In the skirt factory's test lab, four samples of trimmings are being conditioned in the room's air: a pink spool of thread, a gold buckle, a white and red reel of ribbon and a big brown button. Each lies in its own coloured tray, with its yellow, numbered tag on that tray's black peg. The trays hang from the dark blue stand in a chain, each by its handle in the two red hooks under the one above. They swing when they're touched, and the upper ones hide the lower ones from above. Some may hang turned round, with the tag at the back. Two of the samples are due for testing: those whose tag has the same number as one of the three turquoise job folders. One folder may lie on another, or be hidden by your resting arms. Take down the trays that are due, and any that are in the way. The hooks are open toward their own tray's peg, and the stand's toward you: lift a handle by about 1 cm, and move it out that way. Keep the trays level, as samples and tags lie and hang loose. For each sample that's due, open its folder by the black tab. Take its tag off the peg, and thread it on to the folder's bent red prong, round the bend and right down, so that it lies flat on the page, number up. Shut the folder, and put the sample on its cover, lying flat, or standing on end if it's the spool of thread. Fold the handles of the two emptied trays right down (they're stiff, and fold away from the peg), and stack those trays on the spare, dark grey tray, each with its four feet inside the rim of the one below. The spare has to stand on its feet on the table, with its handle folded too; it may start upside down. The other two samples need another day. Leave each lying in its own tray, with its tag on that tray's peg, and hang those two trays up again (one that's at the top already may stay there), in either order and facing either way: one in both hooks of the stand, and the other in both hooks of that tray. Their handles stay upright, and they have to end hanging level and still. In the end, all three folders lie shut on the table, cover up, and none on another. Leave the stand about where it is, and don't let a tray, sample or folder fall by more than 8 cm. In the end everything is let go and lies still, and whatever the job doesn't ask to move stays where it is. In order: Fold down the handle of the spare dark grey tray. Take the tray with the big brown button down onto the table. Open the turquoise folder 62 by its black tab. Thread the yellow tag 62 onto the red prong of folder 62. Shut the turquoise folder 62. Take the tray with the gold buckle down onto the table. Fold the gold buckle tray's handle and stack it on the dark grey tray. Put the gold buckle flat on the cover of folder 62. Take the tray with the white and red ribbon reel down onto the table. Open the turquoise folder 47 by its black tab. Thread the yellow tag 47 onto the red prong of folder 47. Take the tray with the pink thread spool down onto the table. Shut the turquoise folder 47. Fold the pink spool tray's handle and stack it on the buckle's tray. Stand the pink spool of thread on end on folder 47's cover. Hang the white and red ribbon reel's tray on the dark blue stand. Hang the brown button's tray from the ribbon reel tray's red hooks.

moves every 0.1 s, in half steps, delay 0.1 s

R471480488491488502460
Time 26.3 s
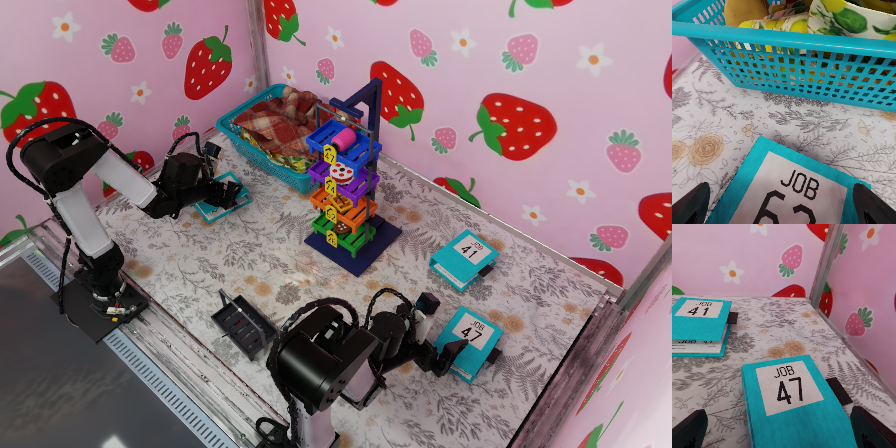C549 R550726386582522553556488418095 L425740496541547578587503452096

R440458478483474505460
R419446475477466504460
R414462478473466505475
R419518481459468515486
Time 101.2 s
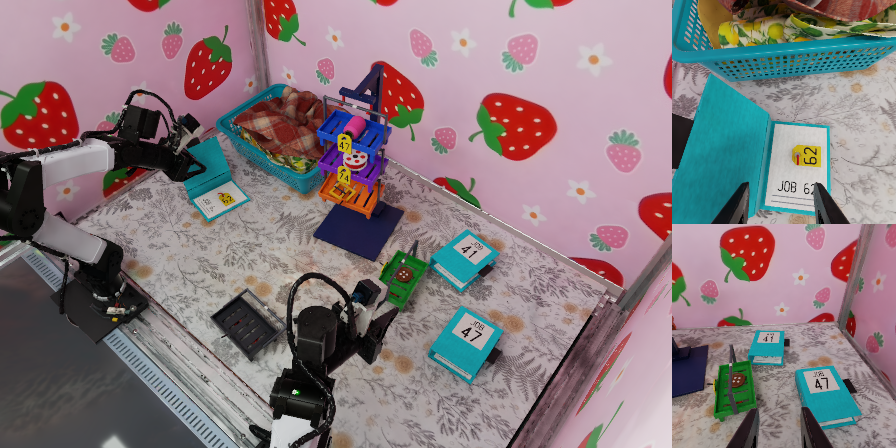C549 R519693377570516569570502429029 L409716492553567552569501428041

L429446547486472505492
L440472553487474503492
L450494558487476503492
L468498545491484502492
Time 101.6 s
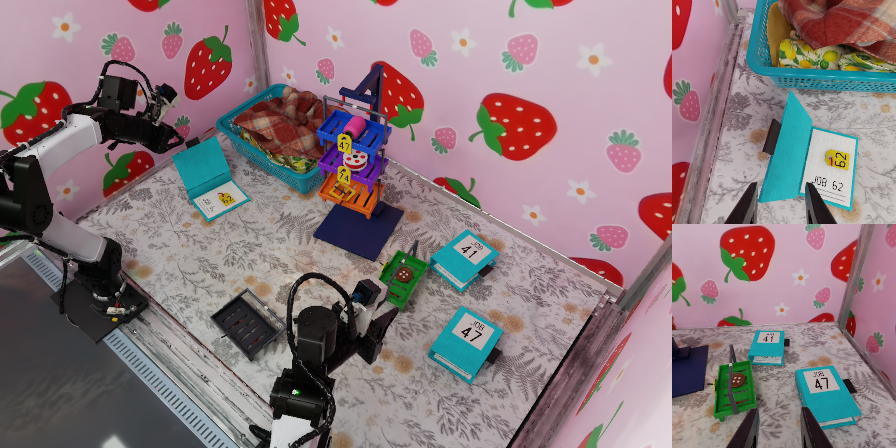C549 R519693377570516569570502429029 L399708501544570557579500439029

L474504555497482500492
L476514567500478500492
L476518572501476499493
L480518577506476500500
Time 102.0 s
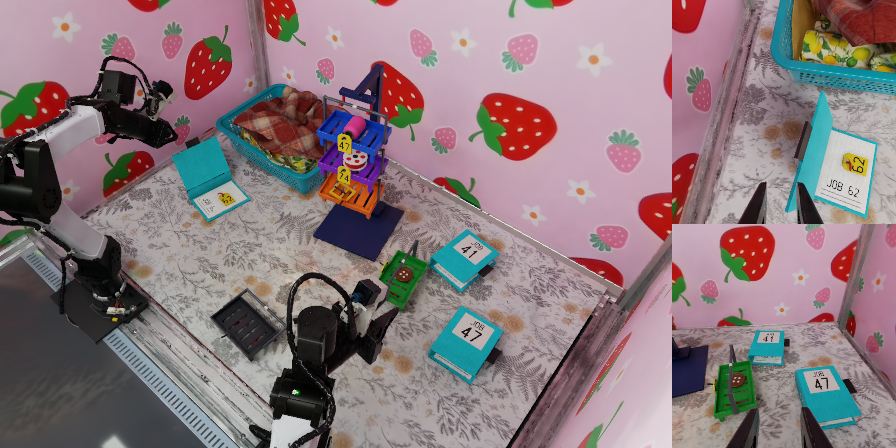C549 R519693377570516569570502429029 L395712507539573556584497445018

L484512576510476499500
L488514574510478499500
L489518572510478499500
L491516562510480499500
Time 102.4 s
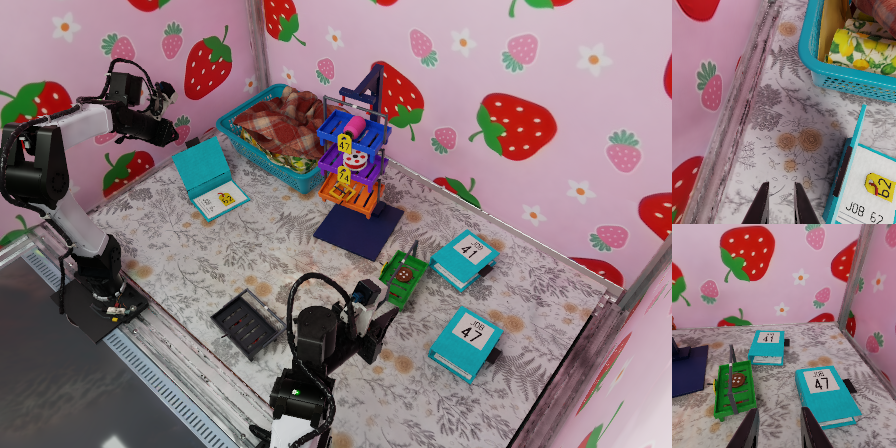C549 R519693377570516569570502429029 L394718515534573559588497452017

L492512555510482499500
L496514546510484499500
L496520541507486499500
L499526535506486500500
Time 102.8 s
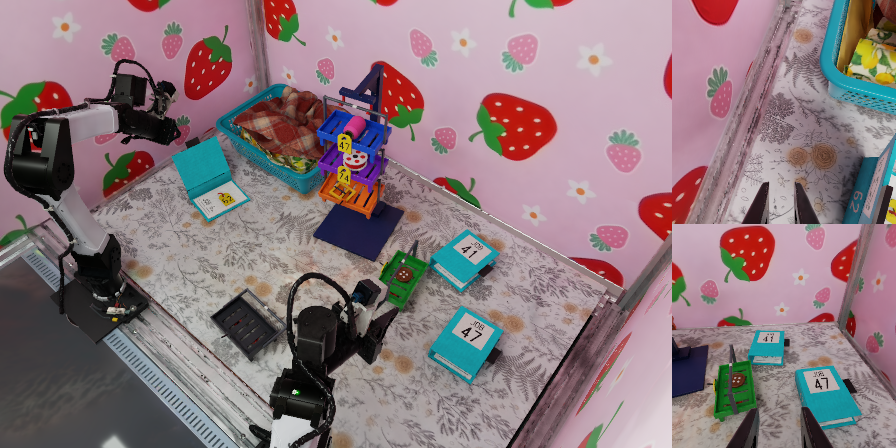C549 R519693377570516569570502429029 L394720520532571562590498457017

L501530531503488500500
L503532527503488500500
L503532527503488500500
L511542512503490500500
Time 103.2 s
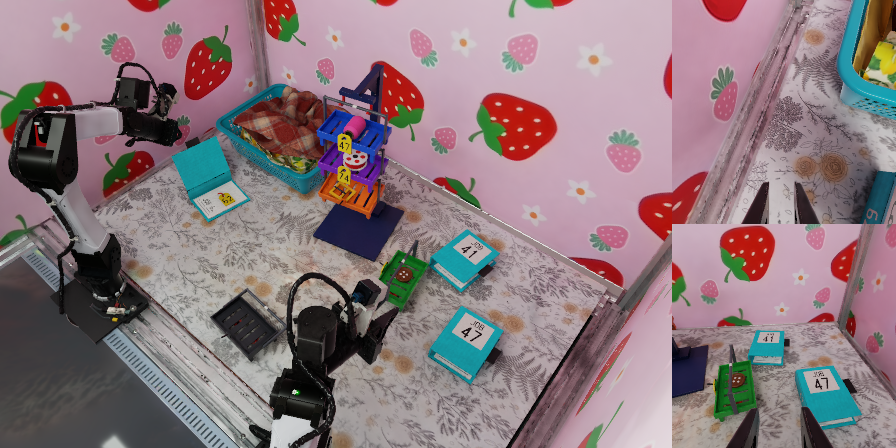C549 R519693377570516569570502429029 L393724523529571564592498460017

L518552500503492500500
L531528481503494500500
L537496472503494500500
L543454464506492500500
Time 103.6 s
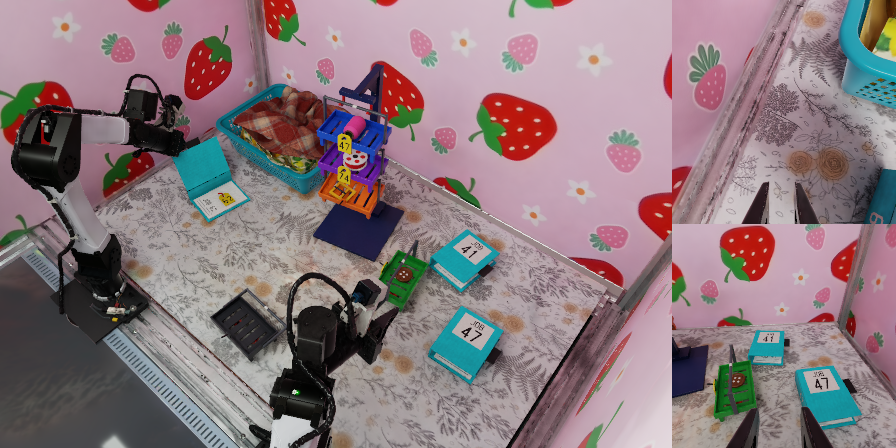C549 R519693377570516569570502429029 L396731520528572563592498461017

L547432450507492499500
L546440438503492500500
L544462432497490500500
L529490442494488502500
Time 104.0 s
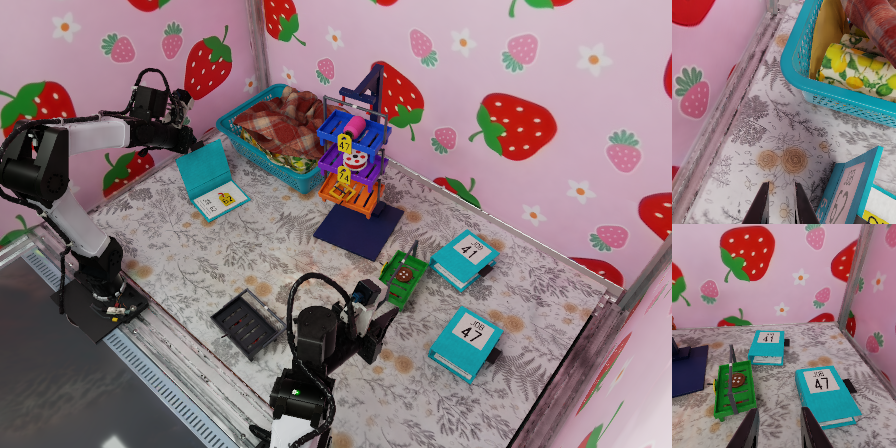C549 R519693377570516569570502429029 L407719511530568567591499459017

L528508441493488504500
L532514437494488502500
L529512445496488501500
L532516445499488501500
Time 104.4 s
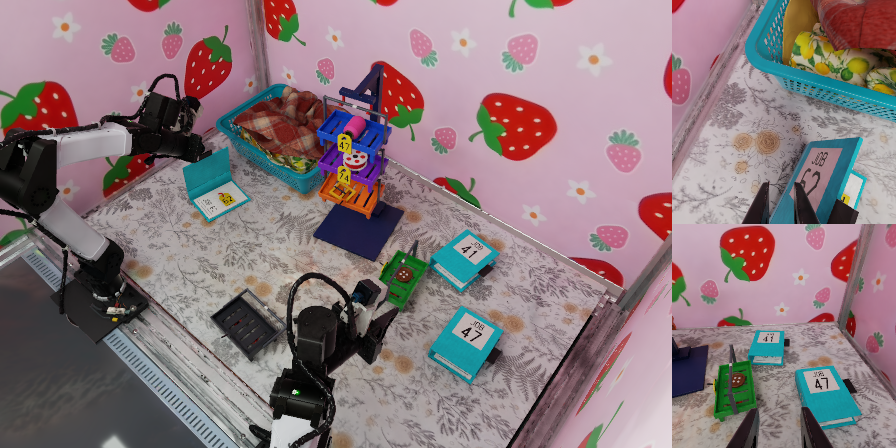C549 R519693377570516569570502429029 L413719502530570565591499459017

L530522447500486500500
L528524454500488500500
L527532458500488500500
L526536463504486499500
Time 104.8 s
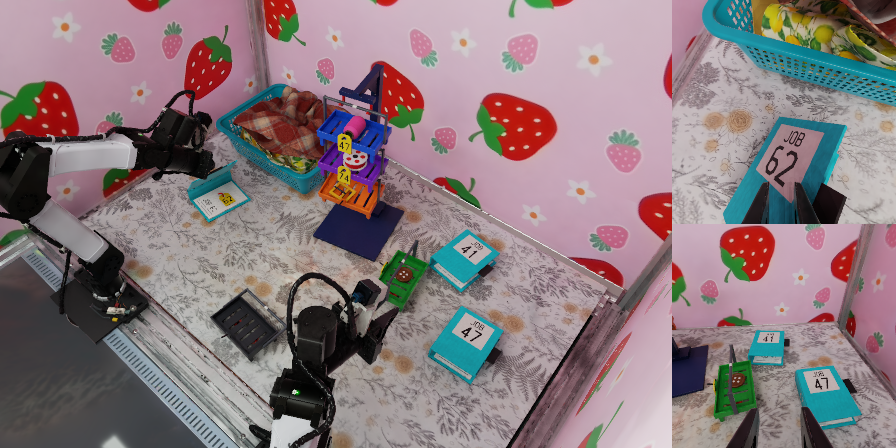C549 R519693377570516569570502429029 L420724492529572563591499459017

L525536467504488499500
L523544474506488498500
L518546487506486498500
L516550488504488499500
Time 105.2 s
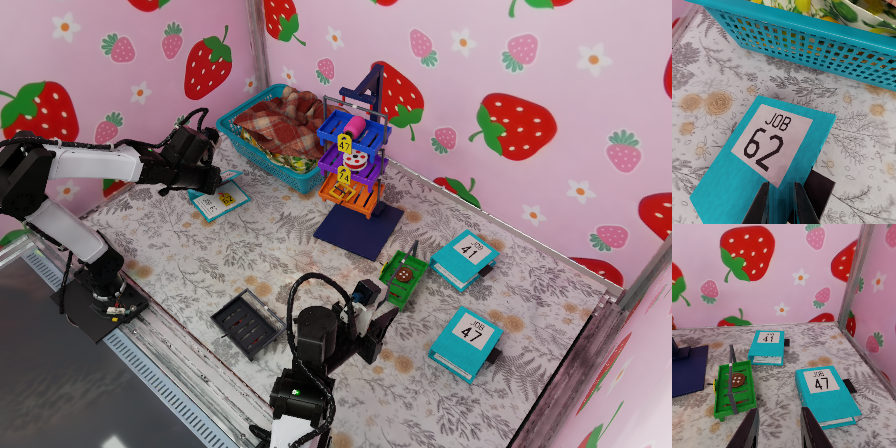C549 R519693377570516569570502429029 L424731485529572563591499459017

L512536495506488500500
L510526502507488499500
L508524503509490498500
L505528503506492498500
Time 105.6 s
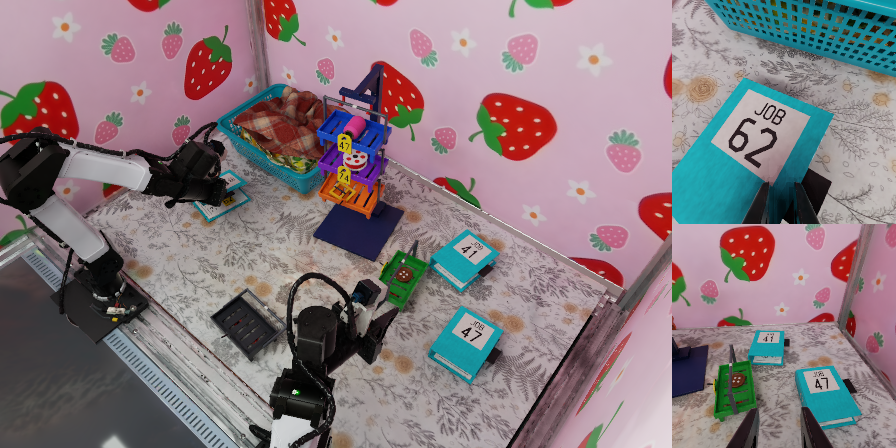C549 R519693377570516569570502429029 L426736483528572563592499461017

L503526500506492500500
L503520503506492500500
L503518503506492500500
L500520506504492502500
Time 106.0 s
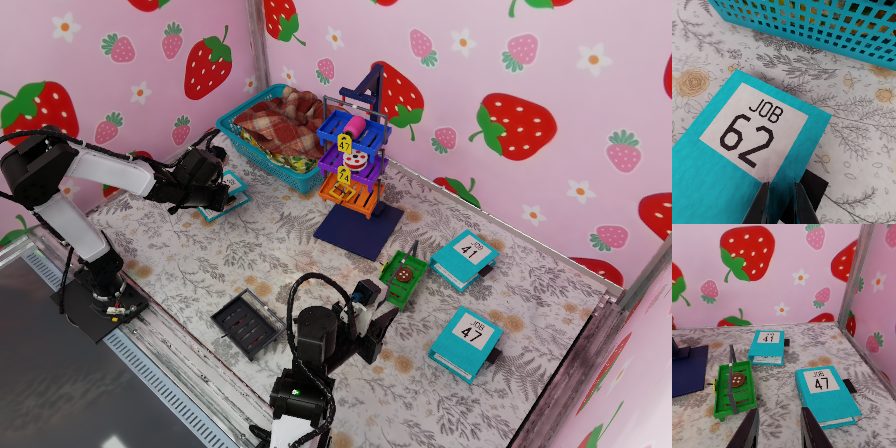C549 R519693377570516569570502429029 L427740482529571564592498461017

L498522504504494502500
L498520504504494502500
L498514504504494502500
L498510504504494502500
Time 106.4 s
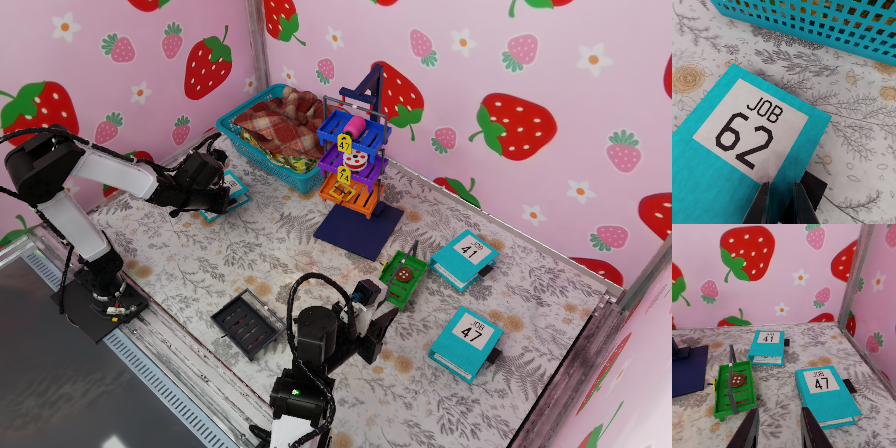C549 R519693377570516569570502429029 L427742482529571564592498461017

L497508503503494503500
L497508503503494503500
L496508504503494503500
L497508503503494503500
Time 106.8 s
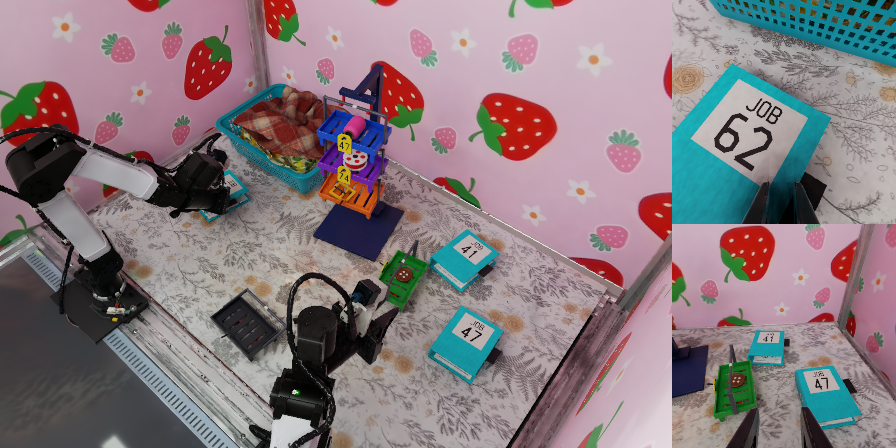C549 R519693377570516569570502429029 L427742483529571565592498462017

L496508501503494503500
L494508500
L494508500
L493508498
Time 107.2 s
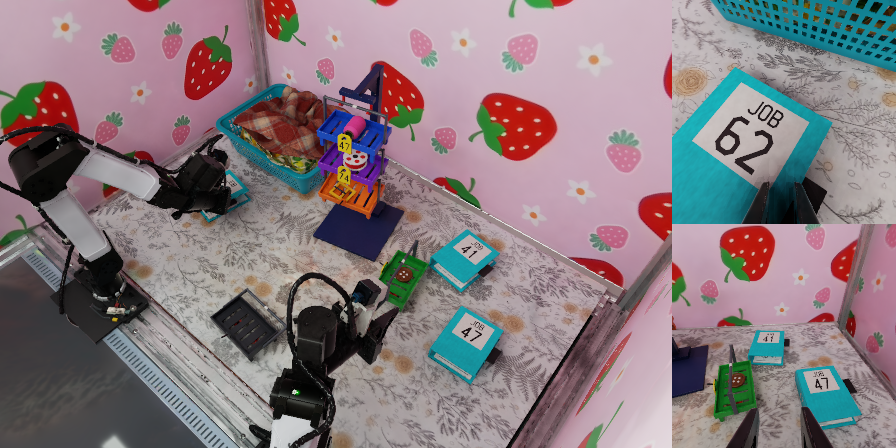C549 R519693377570516569570502429029 L427742483527569567593498464017

L495508497
L495508497
L495508497
L495508497
L495506497
L495508497
L495506497
L495506497
L496474496497504503519
L499442496499506501519
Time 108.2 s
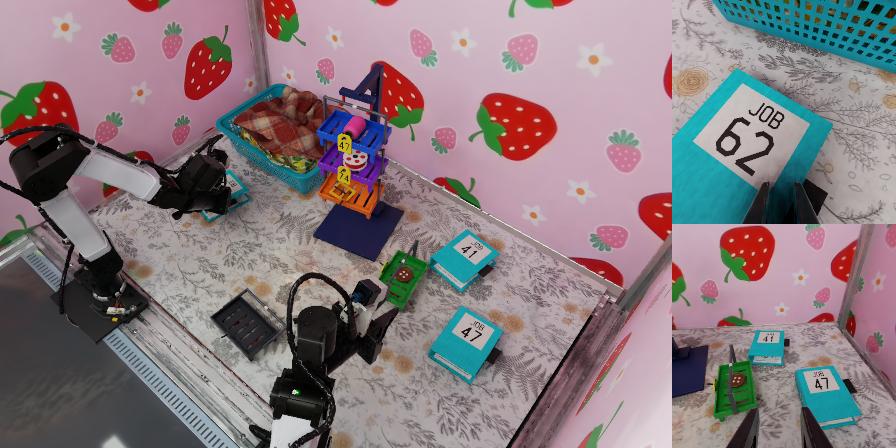C549 R519693377570516569570502429029 L427742483527569567593498464021

L513436494500520497510
L537430499505536485500
L558430505511548477500
L569432506515554471500
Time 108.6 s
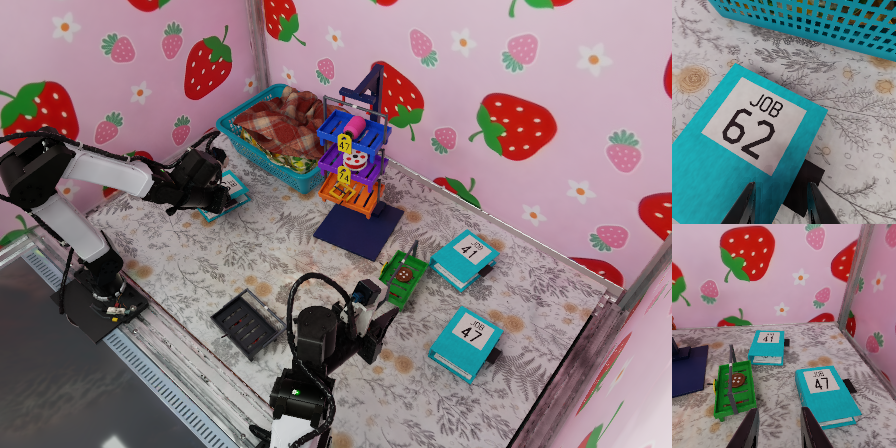C549 R519693377570516569570502429029 L426739481530572562590499457035

L581428503516558467500
L586422504519562464500
L593412506521562463500
L597408504522564462500
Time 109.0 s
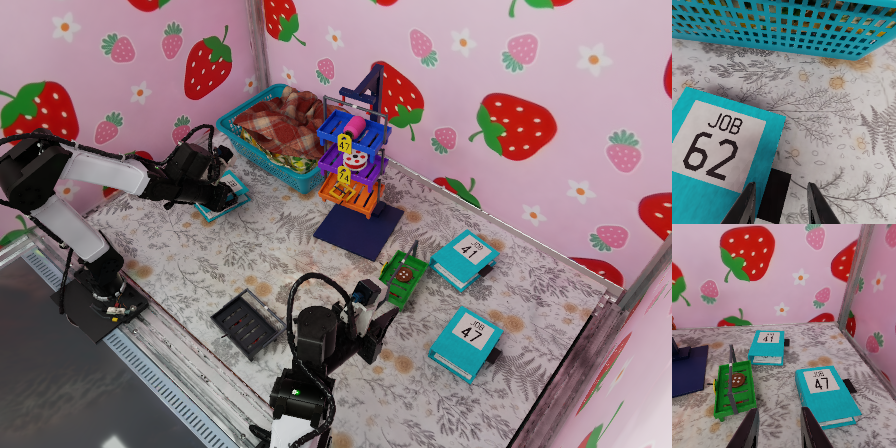C549 R519693377570516569570502429029 L432737480549570552578492438035

L599404503522564462500
L604398506524564458500
L607388507525564456500
L607384507527564455500
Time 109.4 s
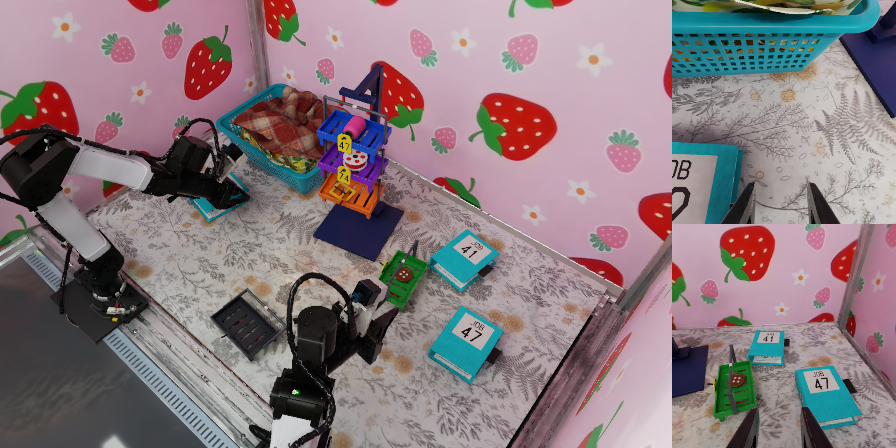C549 R519693377570516569570502429029 L440735478567565537558485420035

L605382504527564455500
L600382502527564455500
L596384500527564455500
L592386499527564455500
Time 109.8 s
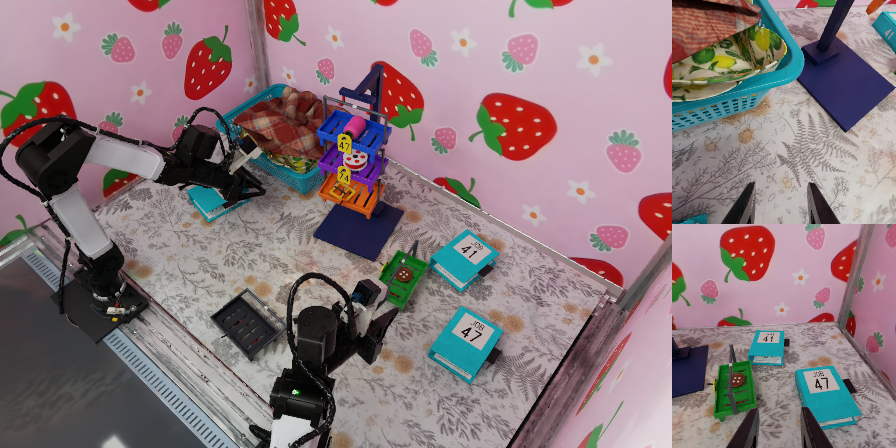C549 R519693377570516569570502429029 L451729478581555518534480408035

L587388495527564455500
L581390492527564455500
L577392491525564456500
L570396489525564456500
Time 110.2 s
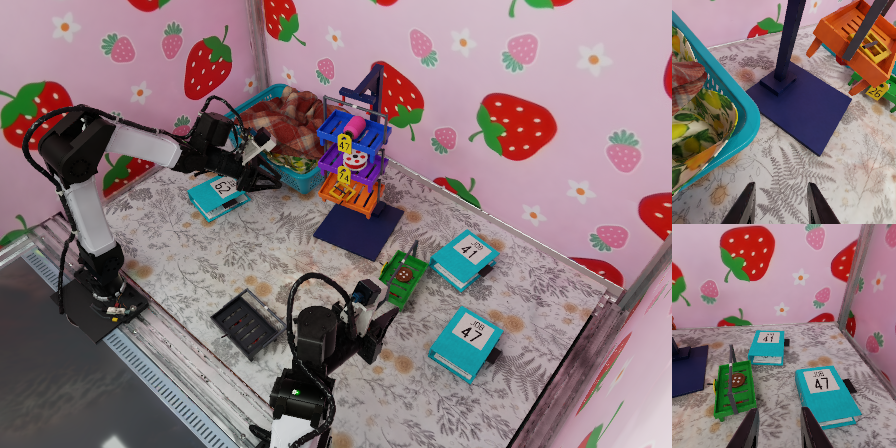C549 R519693377570516569570502429029 L462723478590544497506480402035

L563402487524564458500
L555410483521564460500
L545416481519564462500
L538420480518564463500
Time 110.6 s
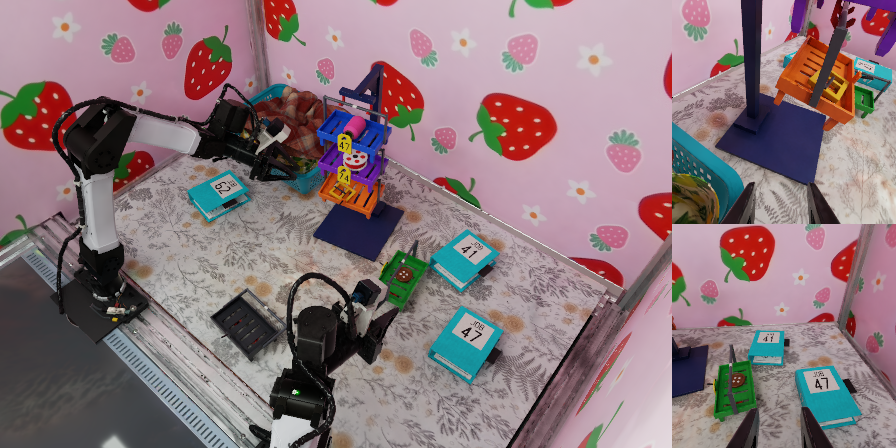C549 R519693377570516569570502429029 L472717479591533475478486403035

L533430474516550467500
L526438472513536472500
L519448467510526478500
L521448476508520479500
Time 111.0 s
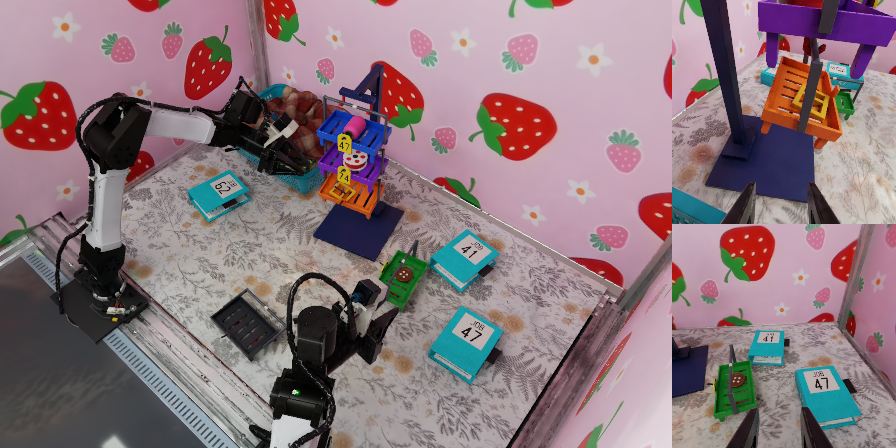C549 R519693377570516569570502429029 L477714479587527460461491409035

L525446477508518479500
L525446480510516478500
L525444483511516479500
L525442486510514478500
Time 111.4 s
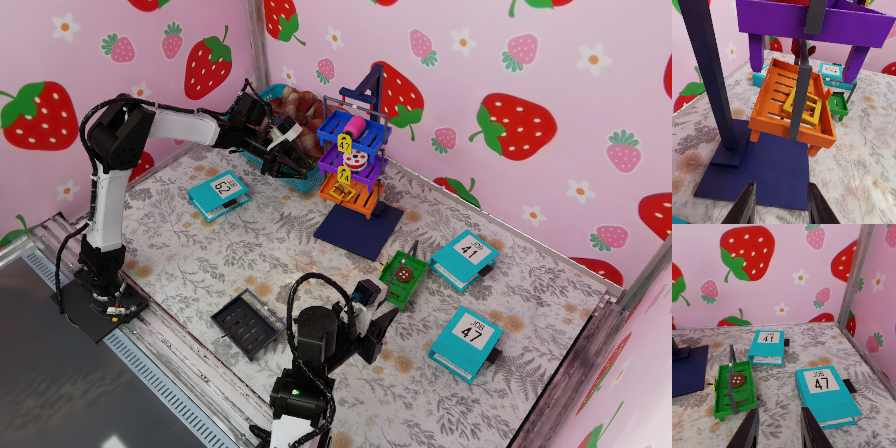C549 R519693377570516569570502429029 L479715476586526456457491410035

L520442490510514478500
L515444492510512481500
L513446494510512481500
L510444494510512481500
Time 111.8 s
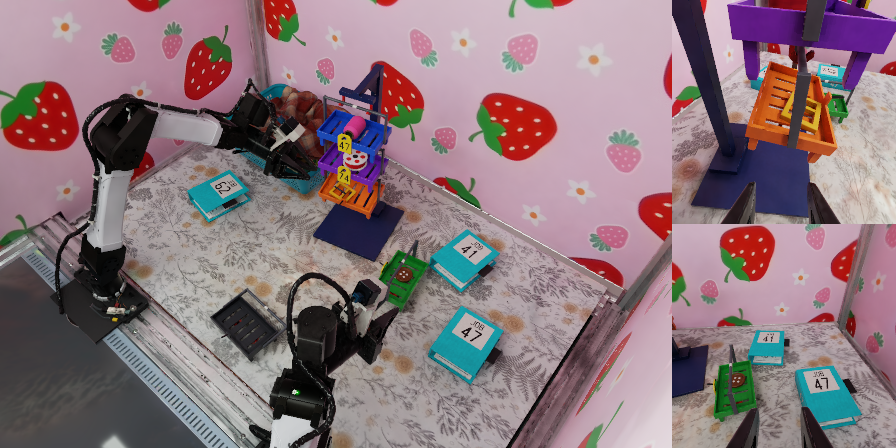C549 R519693377570516569570502429029 L480714476586526455456492411035

L509448492508512482500
L509448492508512482500
L508456491507510483500
L503470492505506488500
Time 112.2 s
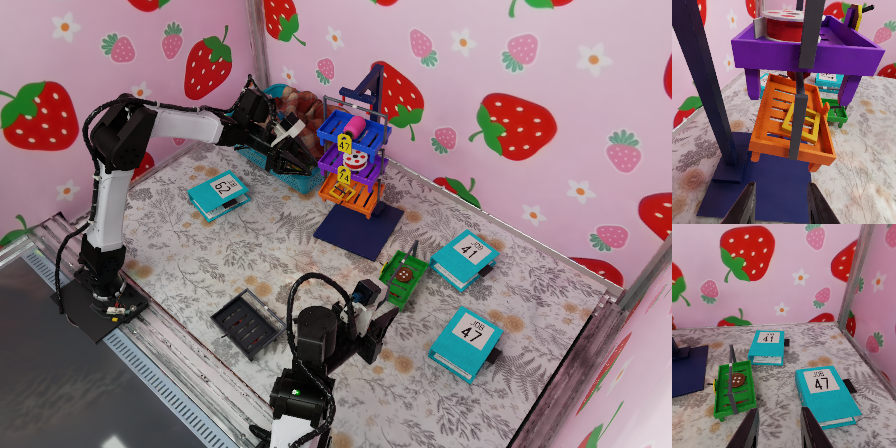C549 R519693377570516569570502429029 L482711476585523454453495412035

L500482494503504492500
L499488499
L500492500
L499494501
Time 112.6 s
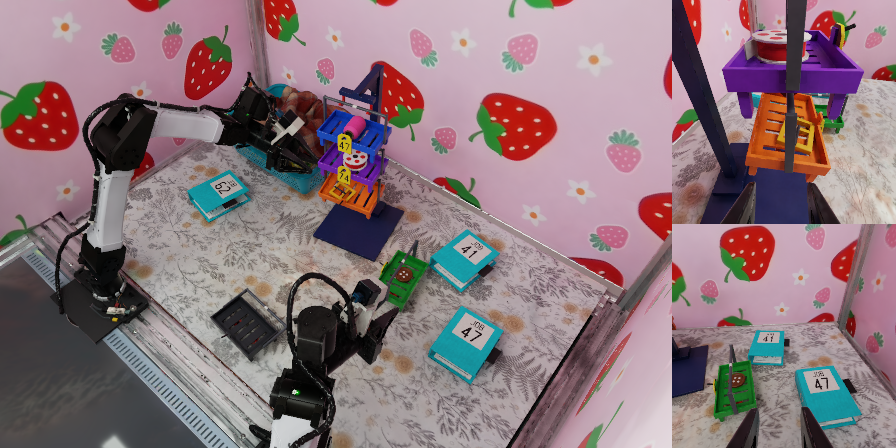C549 R519693377570516569570502429029 L482708475585520451450498413035

L499496501
L499496501
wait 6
L510498491501498501495
L521500484501498501495
